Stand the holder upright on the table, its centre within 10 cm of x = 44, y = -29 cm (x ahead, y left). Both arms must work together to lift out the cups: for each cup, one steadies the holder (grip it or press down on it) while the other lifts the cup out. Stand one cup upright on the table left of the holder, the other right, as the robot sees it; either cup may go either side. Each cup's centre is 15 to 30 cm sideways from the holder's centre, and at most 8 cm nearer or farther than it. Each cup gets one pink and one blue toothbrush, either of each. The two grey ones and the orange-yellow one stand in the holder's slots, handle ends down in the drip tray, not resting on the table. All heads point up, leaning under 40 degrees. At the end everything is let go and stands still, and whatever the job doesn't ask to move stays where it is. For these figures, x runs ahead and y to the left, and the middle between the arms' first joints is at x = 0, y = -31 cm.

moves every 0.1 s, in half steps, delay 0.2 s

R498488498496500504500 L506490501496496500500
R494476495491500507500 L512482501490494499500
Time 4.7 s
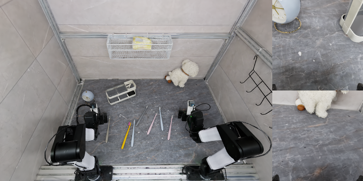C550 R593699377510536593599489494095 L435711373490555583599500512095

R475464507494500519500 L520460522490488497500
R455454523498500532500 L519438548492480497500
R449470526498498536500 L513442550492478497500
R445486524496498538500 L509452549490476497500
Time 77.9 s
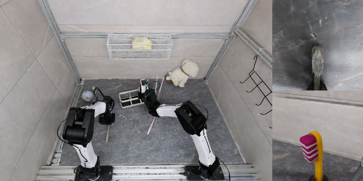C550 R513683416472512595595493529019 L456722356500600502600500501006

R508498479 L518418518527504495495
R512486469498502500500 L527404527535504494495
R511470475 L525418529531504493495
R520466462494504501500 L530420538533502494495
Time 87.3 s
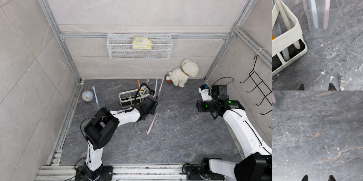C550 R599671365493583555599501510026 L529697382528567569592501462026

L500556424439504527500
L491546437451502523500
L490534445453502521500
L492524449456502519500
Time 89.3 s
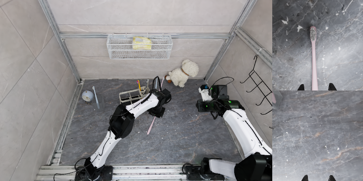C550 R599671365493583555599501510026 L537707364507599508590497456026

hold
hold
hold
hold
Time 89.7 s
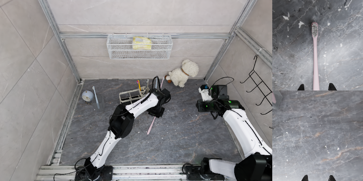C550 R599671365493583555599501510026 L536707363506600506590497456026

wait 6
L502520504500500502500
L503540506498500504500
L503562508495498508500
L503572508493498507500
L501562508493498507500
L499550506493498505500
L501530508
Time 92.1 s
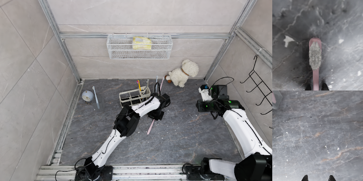C550 R599671365493583555599501510026 L536723365500600501590500456008

L477406509525494493495
L456368515535492490495
L464372516533494490495
L489394529530494487495
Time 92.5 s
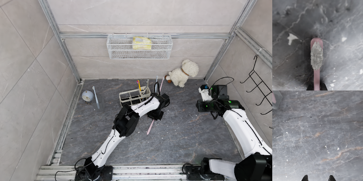C550 R599671365493583555599501510026 L534721364500600502590501457007

L501440524521496492495
L495478509510498499495
L492484501506498503495
L492482499
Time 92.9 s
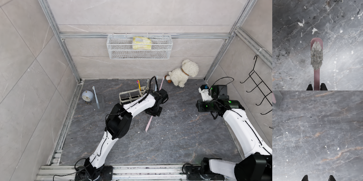C550 R599671365493583555599501510026 L532708367506599514591501458007

L494480501
L496480500
L498480500
L498482498
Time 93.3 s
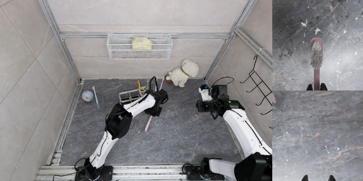C550 R599671365493583555599501510026 L531708367504599515591503459007

L498488498
L500496498
hold
L500506498
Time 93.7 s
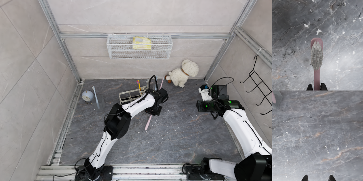C550 R599671365493583555599501510026 L531706368505598517591502459007

L500506500
L500506500
L500506500
L502506500
L502504500
L500504500
L500504500
L502504500
L502504500
L500504500
L502504500
L472470519515498494495
L443438538531498489495
L410408548544496485495
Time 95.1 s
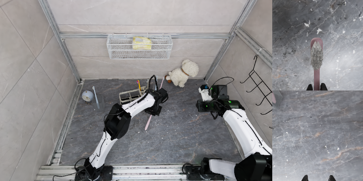C550 R599671365493583555599501510026 L531706367504599517591503459007

L398374569555494480495
L401366577561496477495
L403378574561498481495
L404394566556498484495
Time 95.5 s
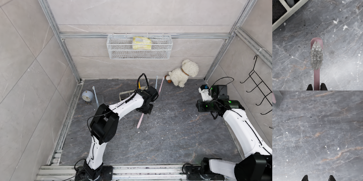C550 R599671365493583555599501510026 L517699369506596526593504463007

L405400562554500486495
L405396562556500484495
L403388562556500484495
L407382560558502482495
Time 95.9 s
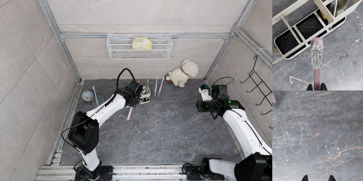C550 R599671365493583555599501510026 L499685378512587549595504468007

L411380558558504482495
L411384556558506482495
L413384557560506483495
L424400554556508484495
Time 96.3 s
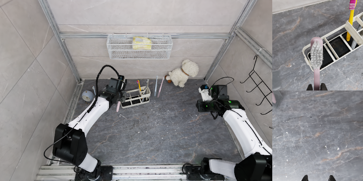C550 R599671365493583555599501510026 L479672386513572568597505475007

L436412547554508488495
L445422542551510490495
L466432530543510493495
L460440530545508493495
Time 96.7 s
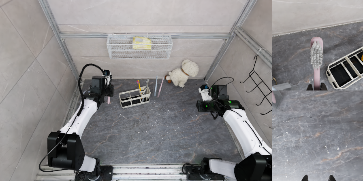C550 R599671365493583555599501510026 L461662395514555582598503481007

L456446529547506493495
L451456527547504493495
L455462525545504493495
L471462523543506495495
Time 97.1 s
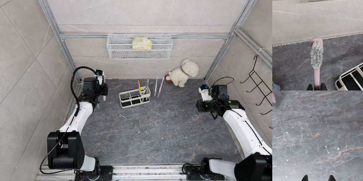C550 R599671365493583555599501510026 L451661399515544589599501483007

L481470522539506494495
L488474519535506496495
L492474515531506495495
L492472513527504497495
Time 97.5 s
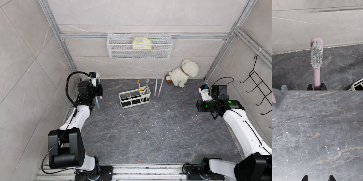C550 R599671365493583555599501510026 L444661401514533593599500485007

L493472511520504498495
L493476509518504500495
L491484507514504500495
L491488507512504499495
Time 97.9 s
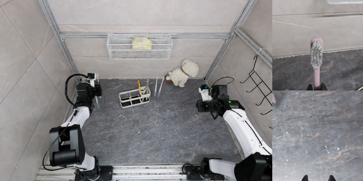C550 R599671365493583555599501510026 L442661403514526595599500485007

L497488506512506499495
L502486504512506499495
L506484503512506499495
L506484503510504499495
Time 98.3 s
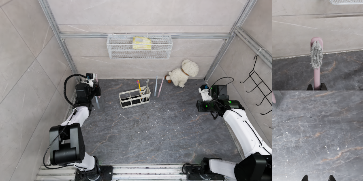C550 R599671365493583555599501510026 L440662403514525596599499486007

L504484502510504499495
L504484502510504501495
L504484502510504501495
L502488502508502501495
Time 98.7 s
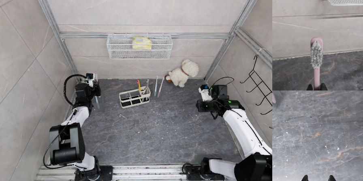C550 R599671365493583555599501510026 L440661403515524596599499485007

L500492502
hold
hold
hold
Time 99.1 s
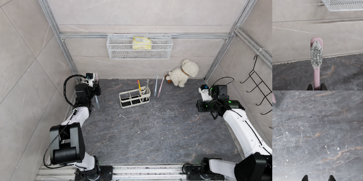C550 R599671365493583555599501510026 L441660404516520597599500484007

hold
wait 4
L498514498502500500495
L498524496504500500495
L497550492506500501495
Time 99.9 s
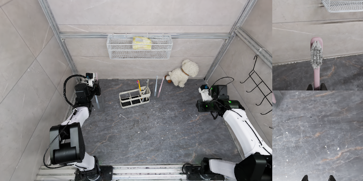C550 R599671365493583555599501510026 L441660404516519597599500484007

L497564490508502501495
L497546494510502501495
L499540494510502503495
L499532494514502504495
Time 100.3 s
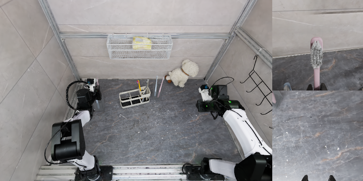C550 R599671365493583555599501510026 L440672402516522596599499484007

L499524494514502504495
L499536494508502503495
L499534494508502503495
L499530494508502503495
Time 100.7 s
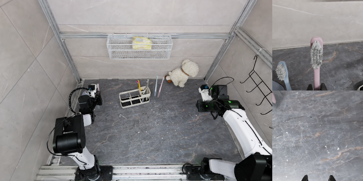C550 R599671365493583555599501510026 L440682400516522596599499484007

L499530494506500503495
L500510498506500503495
L502494502508502503495
L500486504508502503495
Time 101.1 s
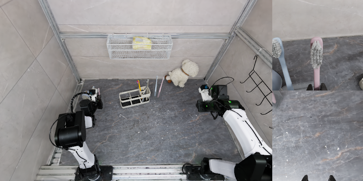C550 R599671365493583555599501510026 L439690398516523596599498484007

L502490502
L502494502502502502521
L502496500502502502521
L502492484498502502515
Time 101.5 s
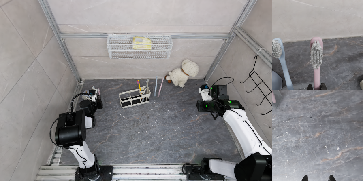C550 R599671365493583555599501510026 L439690398516521596599498484009

L500490468
L495494439486502502500
L493492423479502504500
L494496429477504504500
